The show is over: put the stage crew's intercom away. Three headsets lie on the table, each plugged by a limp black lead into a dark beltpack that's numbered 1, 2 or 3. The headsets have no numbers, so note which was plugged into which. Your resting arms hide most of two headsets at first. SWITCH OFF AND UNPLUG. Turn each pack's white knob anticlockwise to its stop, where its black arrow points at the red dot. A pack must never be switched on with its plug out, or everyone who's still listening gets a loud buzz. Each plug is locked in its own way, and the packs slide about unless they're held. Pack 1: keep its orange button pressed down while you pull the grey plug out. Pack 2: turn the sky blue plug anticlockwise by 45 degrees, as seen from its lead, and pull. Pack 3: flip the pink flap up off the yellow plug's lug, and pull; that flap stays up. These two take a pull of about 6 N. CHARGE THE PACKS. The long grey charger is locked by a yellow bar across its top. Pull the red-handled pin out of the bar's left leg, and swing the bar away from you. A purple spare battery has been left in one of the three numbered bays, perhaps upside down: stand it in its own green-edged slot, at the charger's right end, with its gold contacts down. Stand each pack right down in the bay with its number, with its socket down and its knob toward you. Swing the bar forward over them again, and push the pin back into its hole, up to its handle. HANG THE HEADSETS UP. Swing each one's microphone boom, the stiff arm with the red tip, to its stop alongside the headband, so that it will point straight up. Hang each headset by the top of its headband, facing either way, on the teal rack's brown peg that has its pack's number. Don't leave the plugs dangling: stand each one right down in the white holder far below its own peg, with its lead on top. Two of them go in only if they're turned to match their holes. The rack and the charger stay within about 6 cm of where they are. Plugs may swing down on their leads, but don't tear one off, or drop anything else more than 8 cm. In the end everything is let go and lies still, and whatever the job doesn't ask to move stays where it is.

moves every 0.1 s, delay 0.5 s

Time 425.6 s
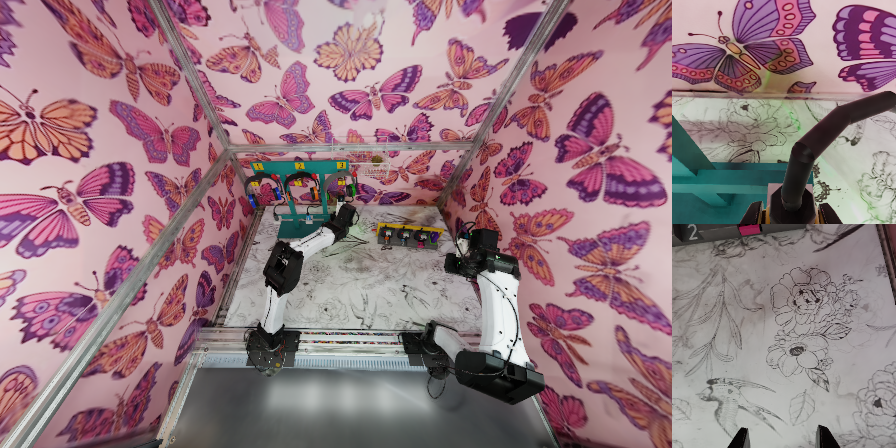C551 R602666329512591540596499472033 L501676410500548588600501499027

L501516502
L501514502
L501513501
L501512501
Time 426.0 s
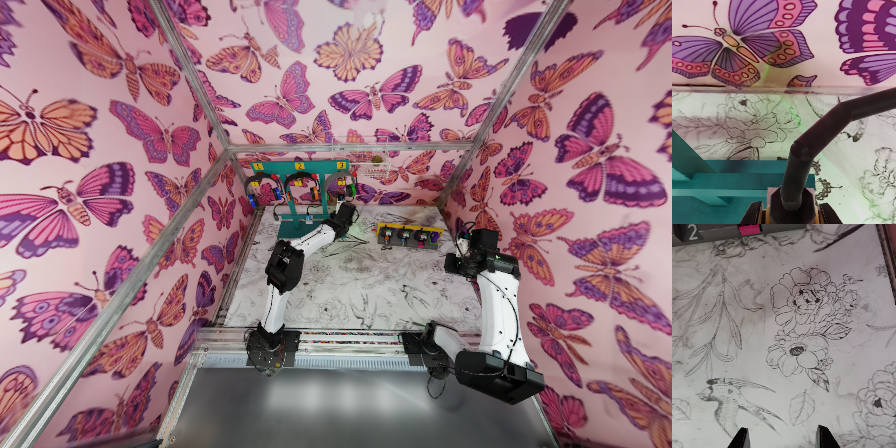C551 R602666329512591540596499472033 L501677411501550586600501499027

L500511501
L500511501
L500511501
L500511500
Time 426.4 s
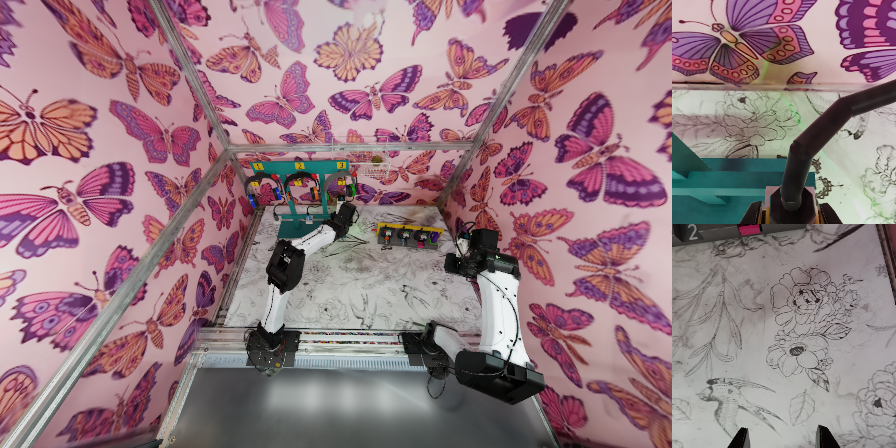C551 R602666329512591540596499472033 L501678411501551586600501499027

L500508500
L500504500
hold
hold
L499502500
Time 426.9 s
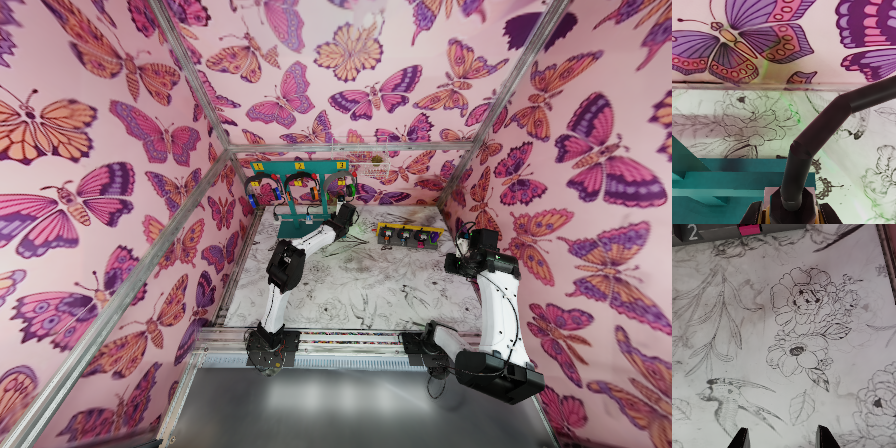C551 R602666329512591540596499472033 L501680411501551586600501499027

L498504501499500501490
L501504501
L504505501
L502505502
L499505503500500502490
L500504500505500502490
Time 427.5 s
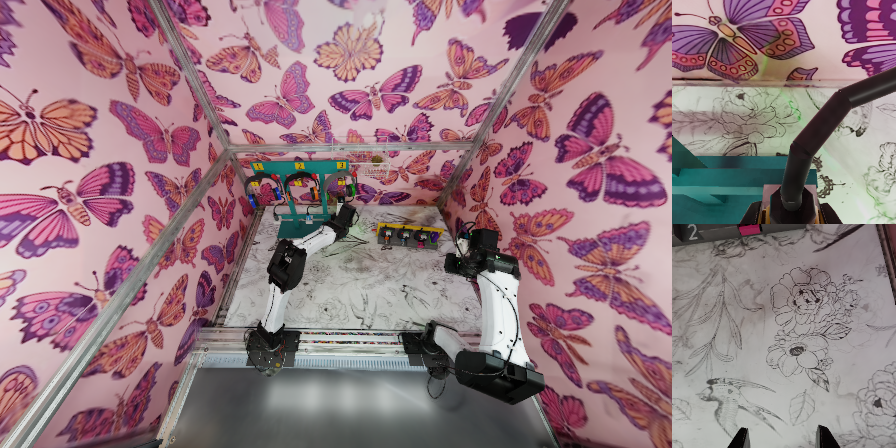C551 R602666329512591540596499472033 L501681411501551586600501499027

L502502497509501502490
L502501495513501502490
L502501494514501503490
L502504493510501503490
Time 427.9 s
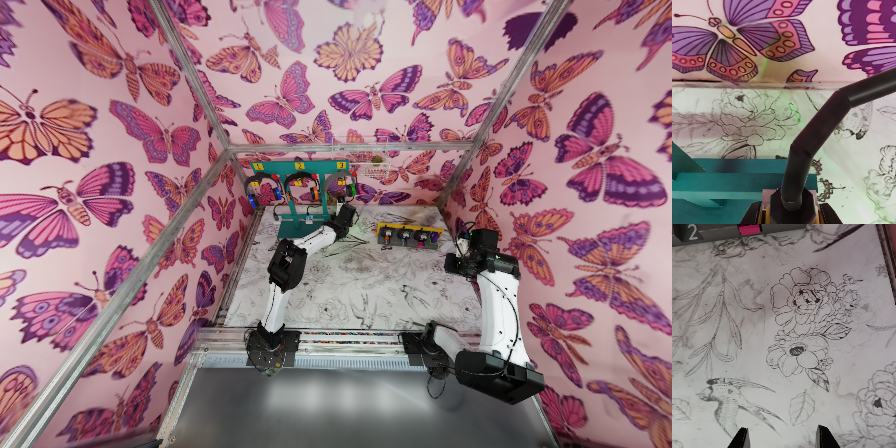C551 R602666329512591540596499472033 L501682412501550586600501499027

L501507493506501504490
L500508493502500504490
L500511493499500504490
L499512494497500504490
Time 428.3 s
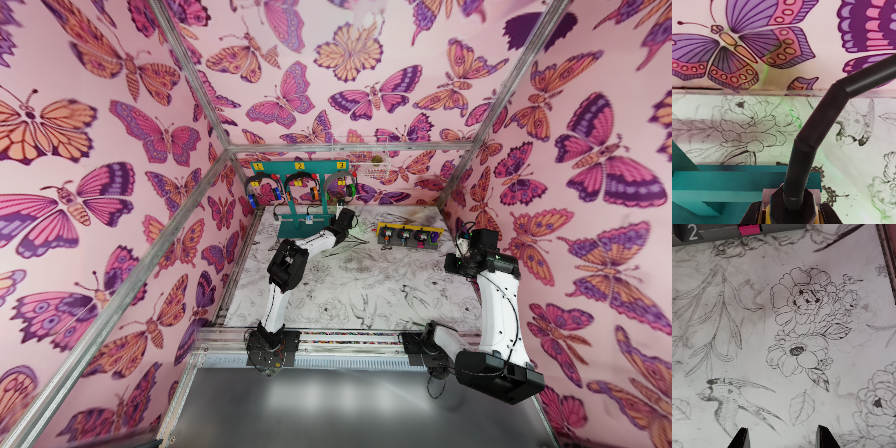C551 R602666329512591540596499472033 L501683412501540592600500499027

L499512494497499505490
L498509496498499504490
L498505497499499503490
L498503498499498503490
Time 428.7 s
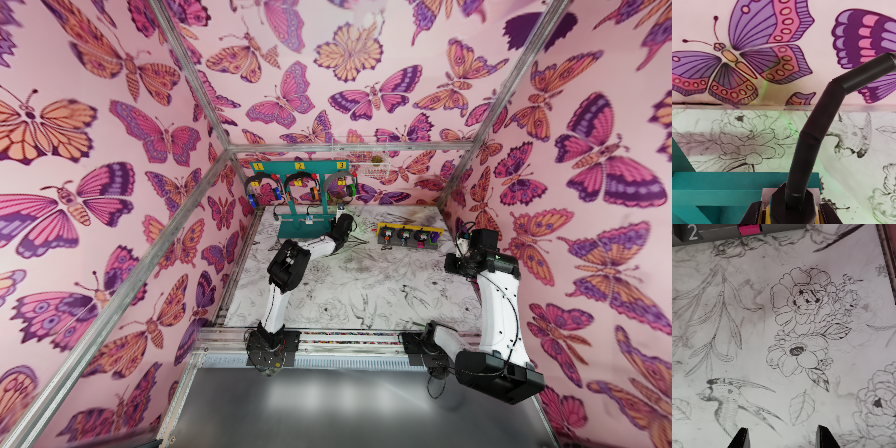C551 R602666329512591540596499472033 L501684411502533594600500498027

L499501498500498502490
L499501498
L499501498
L499501498
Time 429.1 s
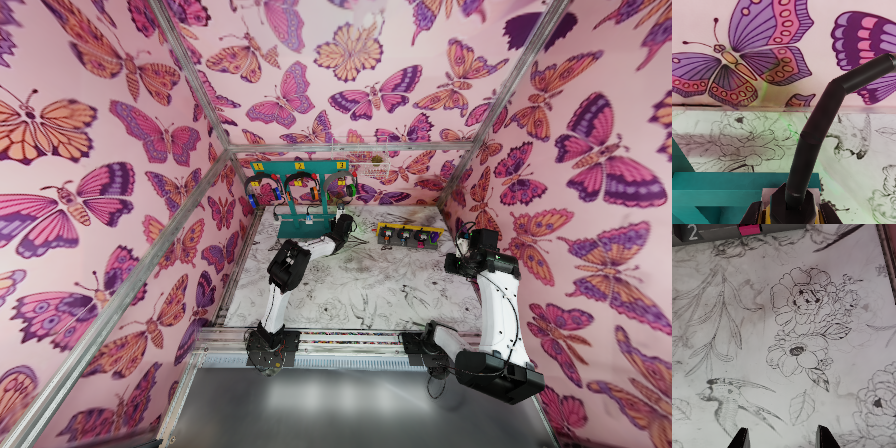C551 R602666329512591540596499472033 L501684411502532595600500498027

L499501498
L498501499
L498501499
L498501499
L498501500
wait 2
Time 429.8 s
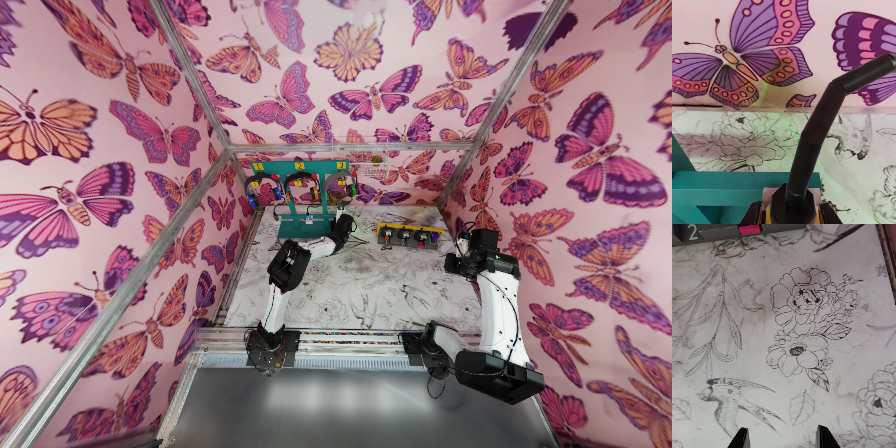C551 R602666329512591540596499472033 L501684411501532595600500499027

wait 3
L499501499499500501515
L499501499499500501515
L499501499499500501512
L503499500
L505499500
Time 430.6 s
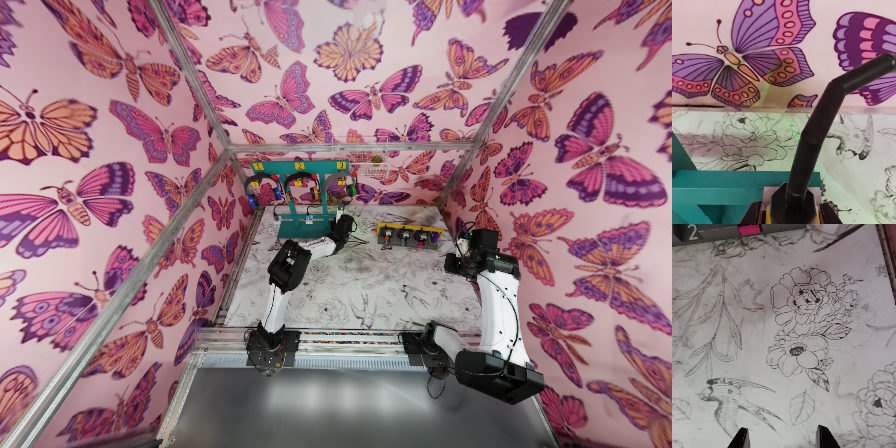C551 R602666329512591540596499472033 L501684411501532595600501499027

L504499500
L505493487
L506487473500502498500
L505482460
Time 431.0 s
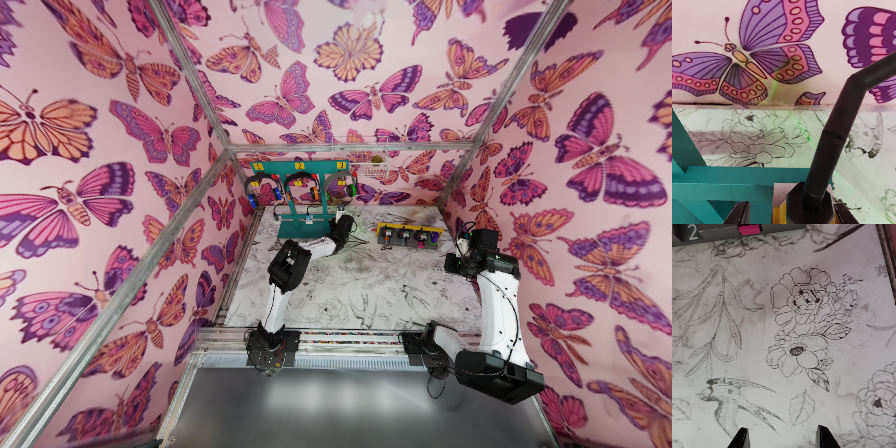C551 R602666329512591540596499472033 L499684411498533595600503501041

L505481465
L495478467502501497500
L484475468505500496500
L477473463506499496500
L485468476508499494500
L484466480510499493500
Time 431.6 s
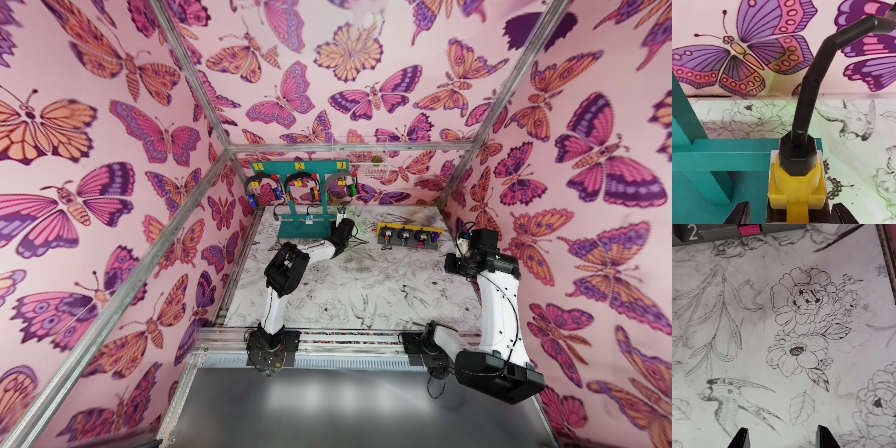C551 R602666329512591540596499472033 L501684402500535594600505498041

L480470478510500494500
L472475471509500495500
L479473480509500495500
L480470481511500494500
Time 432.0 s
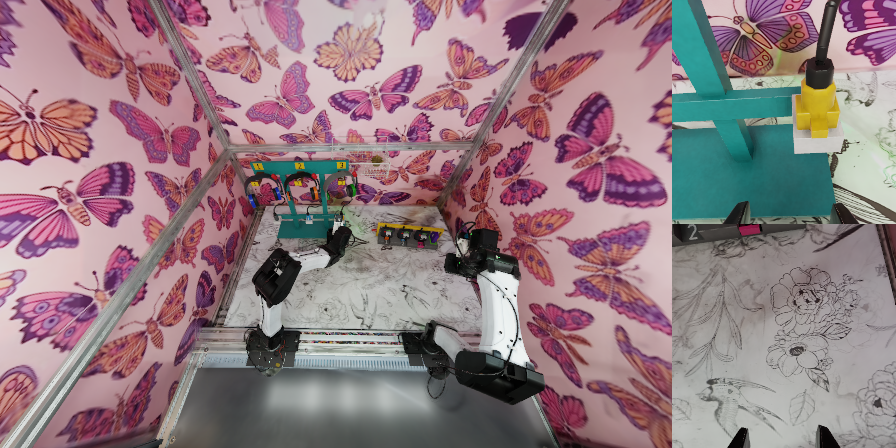C551 R602666329512591540596499472033 L494684391499537593600507498041

L478472479511501494500
L471476472510501495500
L478474481509500495500
L480473481510501494500
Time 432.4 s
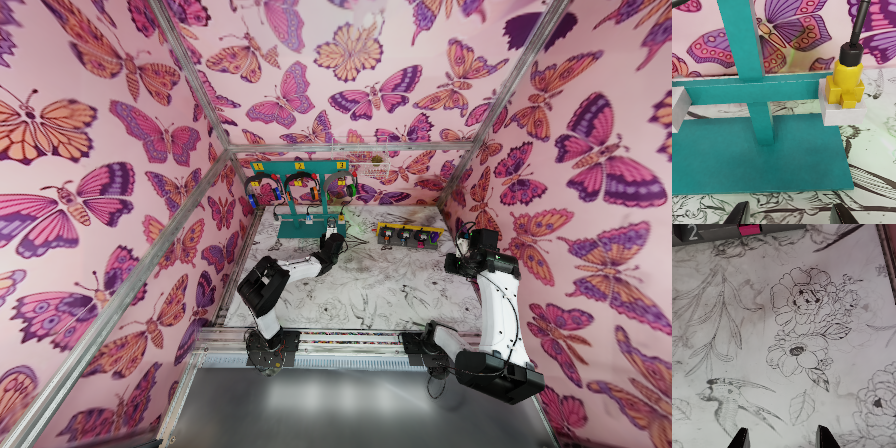C551 R602666329512591540596499472033 L487682383500534594600507497041

L479476478510501495500
L473480473509501496500
L479479480508501495500
L483478484508501495500
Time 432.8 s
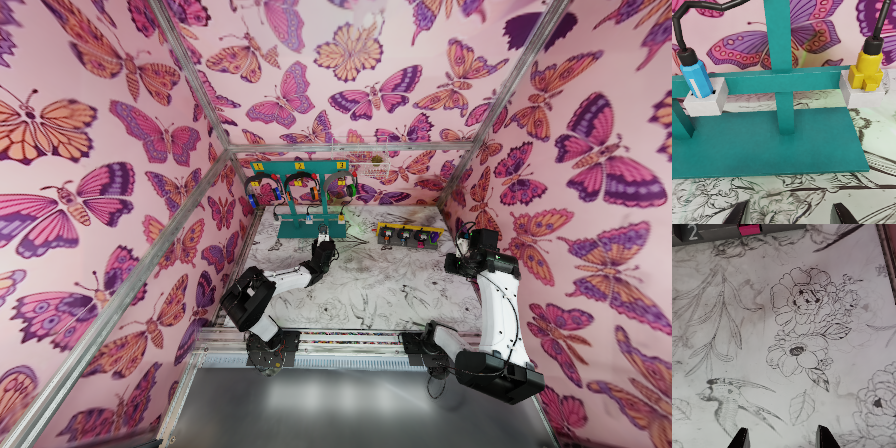C551 R602666329512591540596499472033 L479680375501530595600506497041

L486482486507501496500
L487485485506501496500
L489486488506501496500
L490487490505501497500
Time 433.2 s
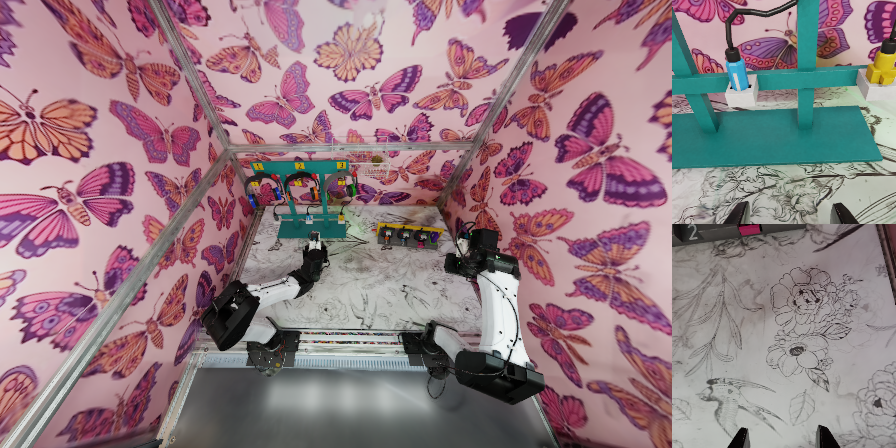C551 R602666329512591540596499472033 L471677367501526597600506498041

L492489492504501497500
L493490492504502497500
L494491492504502498500
L494493492503502498500
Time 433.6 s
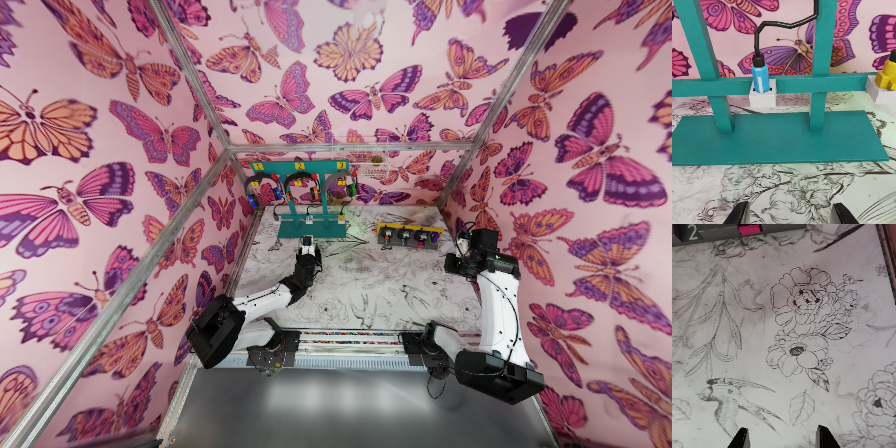C551 R602666329512591540596499472033 L466675363501522597600504498041

L495493493503502498500
L496493495503501498500
L498494497502501498500
L499495498
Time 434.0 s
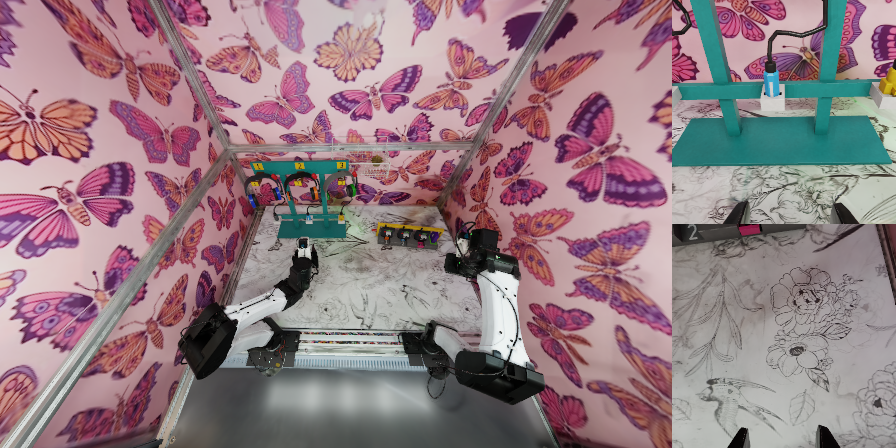C551 R602666329512591540596499472033 L463673360500520598600504499041

L500494498502502498500
L500493499502502498500
L500493499502502497500
L500495499502501498500
